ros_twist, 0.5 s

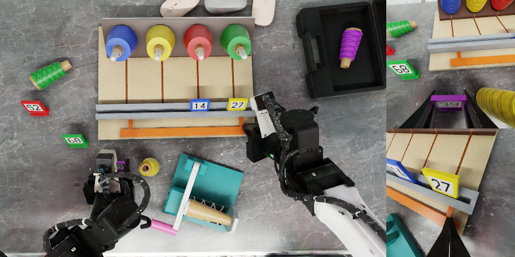R 346 -161 33, 45 40 -80, 37 -90 -24, 0. L 259 153 40, 77 1 -64, -3 -100 -5, 45. Camera 278 -4 719, 10 -3 -99, 0 -100 3

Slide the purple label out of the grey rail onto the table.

right_twist: {linear: {x: 0.000, y: 0.000, z: 0.000}, angular: {x: 0.00, y: 0.00, z: 0.00}}
right_gripper: {position: 0.000}
left_twist: {linear: {x: 0.000, y: 0.000, z: -0.002}, angular: {x: 0.00, y: 0.00, z: 0.00}}
left_gripper: {position: 0.000}
